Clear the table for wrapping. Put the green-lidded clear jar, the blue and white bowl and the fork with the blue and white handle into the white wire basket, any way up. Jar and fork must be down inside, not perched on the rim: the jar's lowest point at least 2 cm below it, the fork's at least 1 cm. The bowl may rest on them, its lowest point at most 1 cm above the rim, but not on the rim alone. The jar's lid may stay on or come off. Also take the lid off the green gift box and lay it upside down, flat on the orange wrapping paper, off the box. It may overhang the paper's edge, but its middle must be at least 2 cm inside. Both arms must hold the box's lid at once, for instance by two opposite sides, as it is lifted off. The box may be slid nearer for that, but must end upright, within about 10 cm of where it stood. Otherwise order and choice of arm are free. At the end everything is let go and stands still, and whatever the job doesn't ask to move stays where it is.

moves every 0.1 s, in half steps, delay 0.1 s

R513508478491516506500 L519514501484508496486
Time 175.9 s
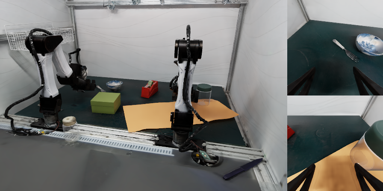C524 R560616514527552581595499469095 L410614554516548586599495485095

R523514455481530515500 L537528501469516493486
R532492442482542517500 L562514523462524489468
R537462443486546518500 L579496543459528486475
R539442453487536514500 L582486547457532486474
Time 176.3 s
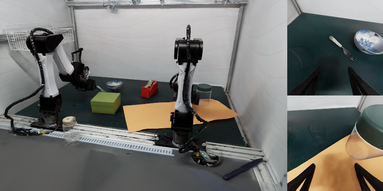C524 R562617508532560574591501459095 L414616556522557579597490480063

R539438459485524512500 L577490536453532487486
R550434462482508509500 L562502517449532493488
R557430466481496505500 L553508505445532496494
R555434480484490502500 L545506499446532500500
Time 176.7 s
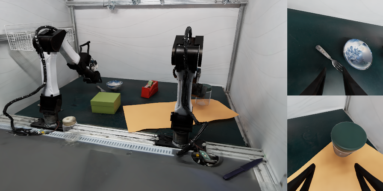C524 R571605503540563566584504446095 L425611567535567565593480470040

R541440491488484501500 L539502498449532503500
R514466496490484501500 L535496501458530505500
R499484498494486502500 L532494502462528506500
R489494499496488501500 L527494501472522505500
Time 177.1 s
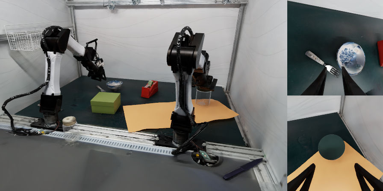C524 R580597501539567564585501448095 L431609573541578547590475463039

R492492502500492500500 L523494500478518504500
R495488503 L514498490484514502500
R497486505 L511500485488512501500
R497486505 L510500483492510500500
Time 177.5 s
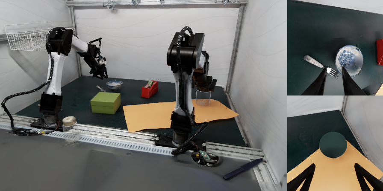C524 R578598501536569563587500450095 L433608576541583538588474461039

R499484504 L509498487495508497500
R501484504 L511496493497508497500
R501488504 L511494493497506497500
R501494504 L509494496498506499500
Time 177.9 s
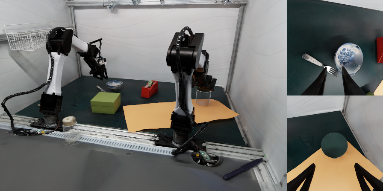C524 R578596501535568564587501451095 L433608575542584536588473460039

R502498501 L508496498
L506498498
hold
hold
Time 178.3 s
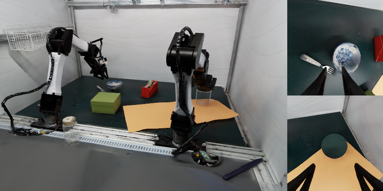C524 R578596502535567565587501452095 L435607574543583534586473458039

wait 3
R505514513
R511528526
R519544543 L508518508
R526550551 L518534514
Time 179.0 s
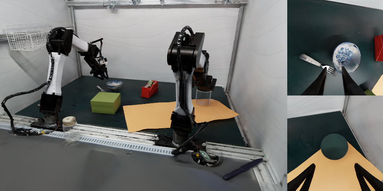C524 R579599503535569564587501451095 L435608574543584534586472458039

R530546558 L526554520502498499495
R533540562507500496500 L529562525504498499495
R529532556509500496500 L526558530506496498495
R528526551509500496500 L520556530506494498500
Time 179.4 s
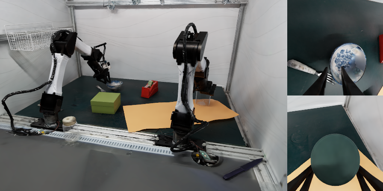C524 R582609510534571562587500451095 L439616575544584531585472456034

R519512534507500496500 L510536524504492499500
R512502522508500498500 L503516518506492500500
R505498513506500498500 L498500515506492500500
R504500507 L495496514506494500500
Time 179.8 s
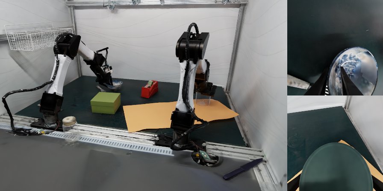C524 R585611515535569564587501451095 L442623577544584531585471456032

R503504505 L494498510504494501500
R501504504 L494498508502494501500
R501506504 L493500506
R501506502 L494500502
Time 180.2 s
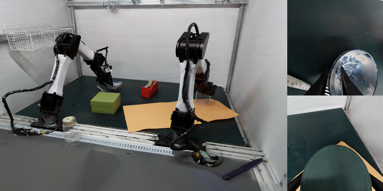C524 R585610515535568565587501451095 L442622578544583533586472457032

R500504500500500500460 L496500501500498500468
R498502499500500500460 L495500497500498500468
R498502499500500500460 L497500497500500500488
R498504499500500500460 L499502496500500500491
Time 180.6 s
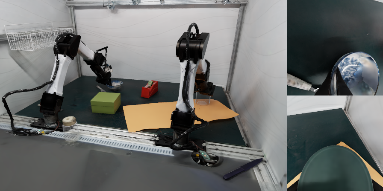C524 R586611516536567565587501451079 L441622579543583535587472458010

R494484485493504504460 L495478487494500502491
R491464473487510507490 L490456478491498504491
R446444475486508510490 L482412480493492504491
R404426480487506507490 L479366485501488504491
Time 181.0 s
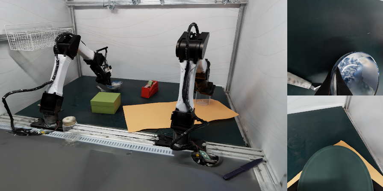C524 R585609514535570562587501450079 L441622578542585533587472460010

R358432485487502507490 L469324483511480501491
R345450483484502508490 L461296479520474499491
R347466476480504509490 L449294464522472498491
R354468472479506507490 L440310452521470501491
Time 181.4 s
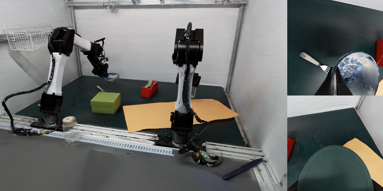C524 R560599517527573562590504457079 L436603574536585538591476467010

R355464474483506505490 L427334442517470502491
R356458480485506504490 L417352437513470503491
R358464487486504502490 L410360432511472503491
R360478495485502500490 L410362432513472503491
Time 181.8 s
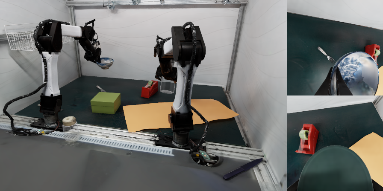C524 R530592518518577561593507464079 L427577566529581551595480477010

R359490506488498495490 L410352432517472504491
R358492516492492494490 L411340436522470505491
R358492541504486491490 L407332437529466507491
R358494560512482491490 L404334434529462509491
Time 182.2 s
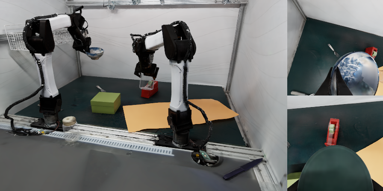C524 R501589523510580560596508474079 L413558557519578559598484489010

R370512579520476489490 L399340429533456514491
R378524596528472487490 L395342428534450520491
R396540601529472486490 L407344427537450523491
R405544605532474488490 L417344427539450523491
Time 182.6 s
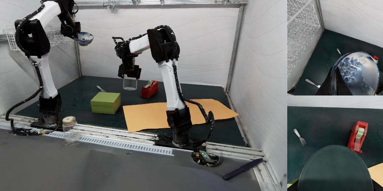C524 R478595535501576565599507489079 L400536548501569573599492506010

R430546582529480491490 L439368439536460520491
R452546562525488493490 L456390451531470515491
R478540533517494494490 L467428469521478509491
R493544514511498493490 L477454481514484505491
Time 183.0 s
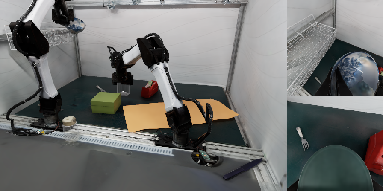C524 R467607546496570571600505501079 L393518540482556581598500522010

R502532501504500493490 L484472494509490502491
R505520497502502491490 L491480498508494500491
R506508498502502493490 L494476500510494499491
R507508496502502493490 L494474502510494499491
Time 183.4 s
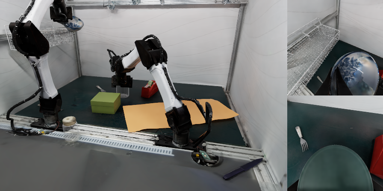C524 R466611548495568573600505502079 L391516538478555580597502525010

R507508496502502491490 L494474502510496497491
R507510494500502492490 L496480501508498498491
R507508494500502492490 L499492502
R507508496500502494490
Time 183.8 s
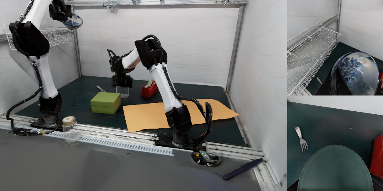C524 R466611548496567574600503502079 L391513538477552582596500527010

R507506496
R506506498
R506506498
R506506498
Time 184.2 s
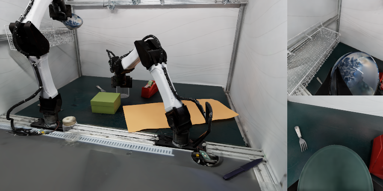C524 R466611548497567574600502502079 L390513538477552582596500527010

R506506498
R505506497
R505506497
R503506497
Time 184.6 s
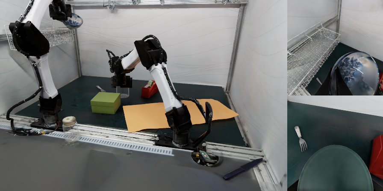C524 R466611548497567575600502502079 L391513538477552583596500527010

R503506497
R501504496
R503504497
R501506496
R503504497
R501504496
R503504497
R501502496498500499516 L486482526513498495491
R503500495498500499516 L472460553526494489491
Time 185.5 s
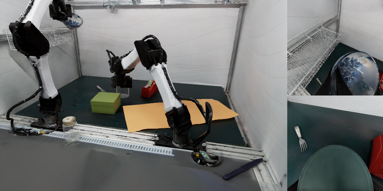C524 R466611548497567575600502502080 L391513539477551583596499527010

R501500496498500499515 L438448580536484487491
R497492505 L416440596542478487491
R496464486503502505500 L402444608542480493491
R501444463501504504500 L403446612539486498491
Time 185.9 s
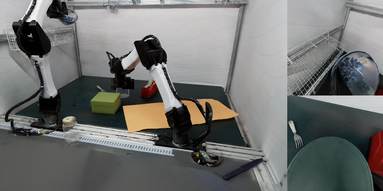C524 R467614545500570572600498502094 L379509550469541586592489538010

R498408445506504507500 L409452612529500515491
R489358441518502512500 L413456611517514535491
R495336439528502520500 L432466588502530555491
R510342435533504522500 L448474563489542569491
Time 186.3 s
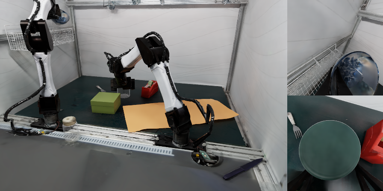C524 R469609535503572569600494502094 L361510569462534586590492543010

R555398434527510518500 L474498534479544561491
R589440438522514513500 L487518522472542553491
R589464454520516511500 L501542510471532532491
R575462472520514513500 L505560505469524516491
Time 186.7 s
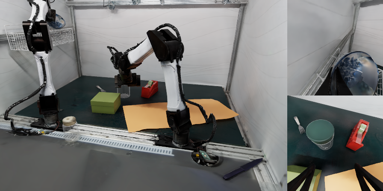C524 R480602520505569572600494499094 L353514576468537587594520526010

R536448503522510519500 L506572500468516502491
R506442517522506519500 L504582501466510496491
R488440526522504519500 L501582502467508494491
R483444523519502518500 L498570501473506492491
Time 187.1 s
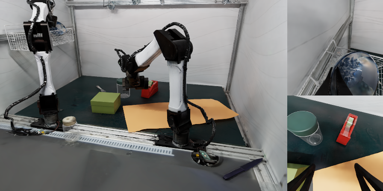C524 R489603515509568572600493495094 L353525578472549583595526517010

R485444522519502518500 L501538496484504496491
R485446522519502518500 L502512491491504498491
R487450520519502516500 L503500489
R489462515513502511500 L503500489
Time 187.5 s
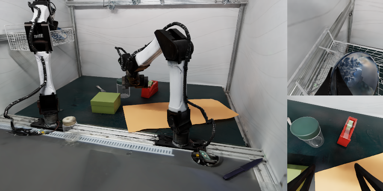C524 R488600517507566575600496494094 L353532579474556579596525514010

R492478510508502506500 L503500489
R496490507 L503500489
R497492505 L502500491
R499496502 L500500494
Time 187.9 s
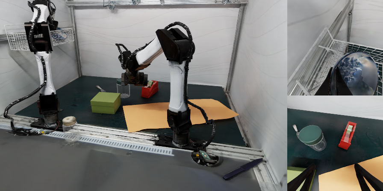C524 R487596518505562578600501493094 L353532578475557578596525513010

hold
hold
hold
hold
